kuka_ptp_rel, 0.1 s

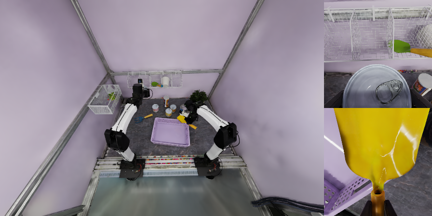R joints 22 98 88 -78 -2 -20, 291 -183 149, 1 4 -100, 66 -75 -2, 17. L joints -14 96 97 -22 -11 -3, 511 216 357, 94 -3 -35, -4 -100 -2, 74. Camera -121 59 877, 63 -1 -77, -2 -100 -1

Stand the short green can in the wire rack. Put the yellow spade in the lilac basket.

R: PTP_REL {A1 1.77, A2 1.40, A3 0.37, A4 1.04, A5 -0.93, A6 -5.58}
R: GRIP(3.0)
L: PTP_REL {A1 0.09, A2 -0.10, A3 0.22, A4 0.42, A5 -0.06, A6 -0.01}
L: GRIP(59.5)
